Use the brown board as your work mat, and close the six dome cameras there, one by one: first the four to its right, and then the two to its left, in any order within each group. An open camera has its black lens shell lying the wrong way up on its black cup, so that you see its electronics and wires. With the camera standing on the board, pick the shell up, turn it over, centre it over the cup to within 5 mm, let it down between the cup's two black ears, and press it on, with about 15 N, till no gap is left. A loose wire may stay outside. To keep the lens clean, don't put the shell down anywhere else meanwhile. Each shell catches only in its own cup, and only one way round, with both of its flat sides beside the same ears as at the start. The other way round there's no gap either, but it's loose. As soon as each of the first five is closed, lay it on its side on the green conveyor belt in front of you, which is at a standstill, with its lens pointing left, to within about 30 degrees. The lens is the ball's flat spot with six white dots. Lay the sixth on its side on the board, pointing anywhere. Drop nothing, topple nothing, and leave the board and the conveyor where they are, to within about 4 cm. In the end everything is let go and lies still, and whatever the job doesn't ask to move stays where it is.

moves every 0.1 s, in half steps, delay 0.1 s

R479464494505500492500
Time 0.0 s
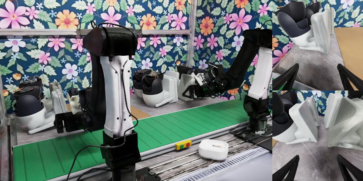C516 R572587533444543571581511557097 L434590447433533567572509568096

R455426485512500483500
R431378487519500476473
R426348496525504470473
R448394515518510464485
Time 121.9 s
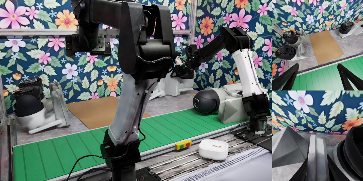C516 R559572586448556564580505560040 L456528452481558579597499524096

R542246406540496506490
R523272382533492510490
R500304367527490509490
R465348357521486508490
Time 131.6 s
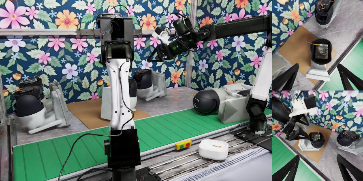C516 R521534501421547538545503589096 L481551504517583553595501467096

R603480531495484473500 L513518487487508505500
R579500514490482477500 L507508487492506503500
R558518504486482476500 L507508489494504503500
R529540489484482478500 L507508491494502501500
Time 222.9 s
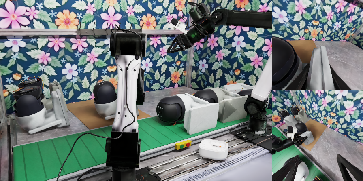C516 R540527508424557531538501592096 L491574502480518596596482523041

L504498500500500500461
L502498500500500500461
L502472502508500499490
L501448506514500499490
L501422506516500500490
L502396504518500500490
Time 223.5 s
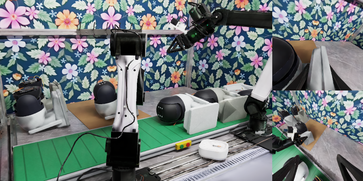C516 R540527508424557531538501592096 L491574502480518596596482523041

L496364500517496492490
L491332493518490482490
L480306480518478464490
L471298467515466451490
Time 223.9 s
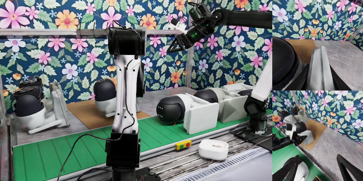C516 R540527508424557531538501592096 L491564501480524595593475525041

L464326444504454444490
L461366428492448439490
L465414412482446440490
L466448402474446439490
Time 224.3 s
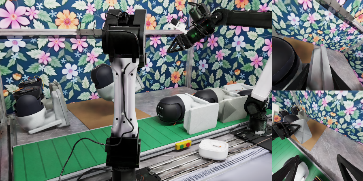C516 R540527508424557531538501592096 L488544497471531591578453541041

L467470394470444443490
L467478390468442444490
L472484386467442446490
L476494385467442448490
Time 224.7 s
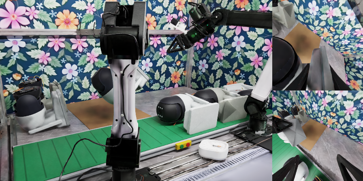C516 R540527508424557531538501592096 L486542486465556575550443566041

L478518387463444448490
L486542390458448445490
L489562394454450443490
L493570395450452442490
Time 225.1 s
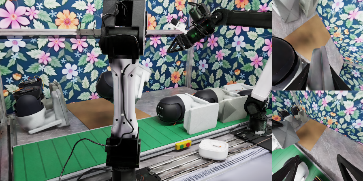C516 R540527508424557531538501592096 L485543473468576556516446583041

L503574396452454441490
L511574399452456439490
L518578403454458439490
L524584408452462439490
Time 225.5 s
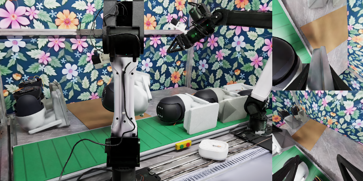C516 R540527508424557531538501592096 L484553463483593534484463592041

L528590410452466441490
L531592413452468443490
L533588419455472449490
L534582425461476454490
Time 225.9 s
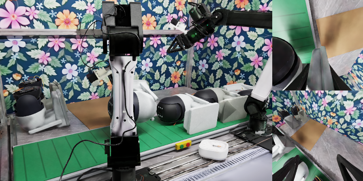C516 R540527508424557531538501592096 L484566457502598518462484591041

L529574439469482467490
L522568448474488479490
L521544456479492486490
L519524458481492488490
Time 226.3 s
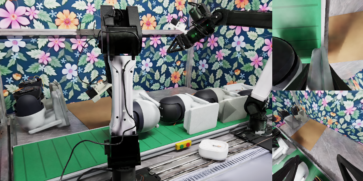C516 R540527508424557531538501592096 L485577454512599511456495590041

L519510454481492488490
L521508450479494488490
L522508446477494488490
L522508444477494488490
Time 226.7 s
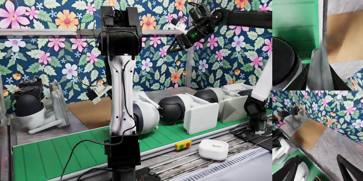C516 R540527508424557531538501592096 L485578456512598513455493589041

L520506444477494488490
L517504450479496490490
L512508459485498492490
L507516471488498495490
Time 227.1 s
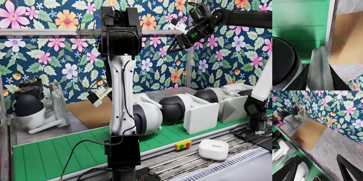C516 R540527508424557531538501592096 L487579452516598508453501588041

L502522478492500497490
L501522488
L498514496
L498508500
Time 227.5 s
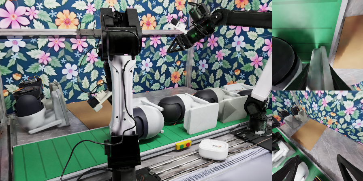C516 R540527508424557531538501592096 L488583449517598504453505588041

L498502500500500500531
L498502496500500500531
L499502494498500502527
L493504493
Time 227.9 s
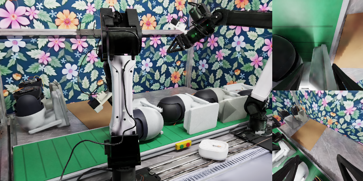C516 R540527508424557531538501592096 L489583449520598505452505588069

L491504493497502506500
L492504495497502506500
L492504495497502506500
L494504497
L496502498
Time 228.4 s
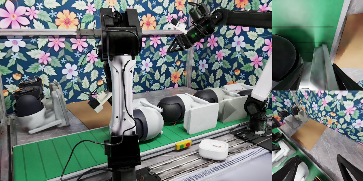C516 R540527508424557531538501592096 L488583449519598504452506588070

hold
hold
hold
hold
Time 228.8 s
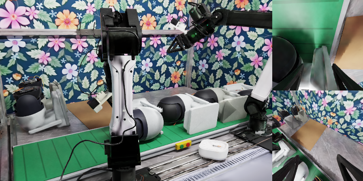C516 R540527508424557531538501592096 L488583449518598504452505588070

hold
L500472500
L500442500
L500408504
L499384508
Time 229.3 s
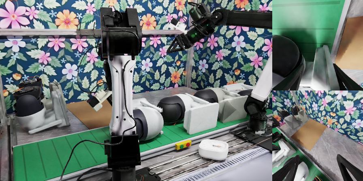C516 R540527508424557531538501592096 L488580448518598502453507588070

L478388496511512513500
L456400483516524524500
L418426473520538536500
L386440478525546545500
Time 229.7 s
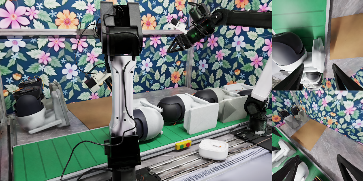C516 R540527508424557531538501592096 L484564449512599509459497591070

L367460486529554551500
L360476493528560555500
L363492502528564559500
L364494516530566561500
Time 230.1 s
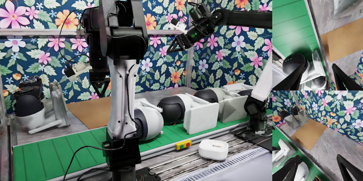C516 R540527508424557531538501592096 L466559442494598520481480596070

L368492528533568564500
L371486537537568566500
L381484546539570568500
L388480552541570569500
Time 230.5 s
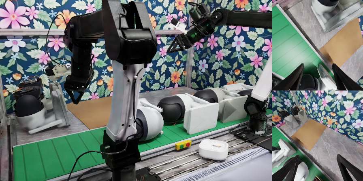C516 R540527508424557531538501592096 L448563438479592533514470594070

L399474562541572571500
L404468566543570573500
L416462570546570575500
L422456570548570578500
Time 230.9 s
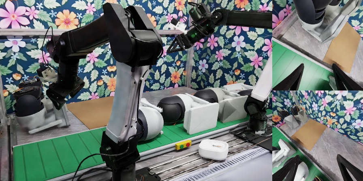C516 R540527508424557531538501592096 L435568440471582550547466581070

L434450571548566576500
L444444573546562575500
L455446566539554565500
L464450557534544556500
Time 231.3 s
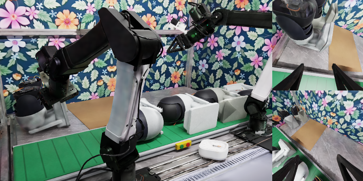C516 R540527508424557531538501592096 L428570444470565570575471560070

L471446545530530543500
L478450536525520533500
L481454528520514524500
L482460522516510520500
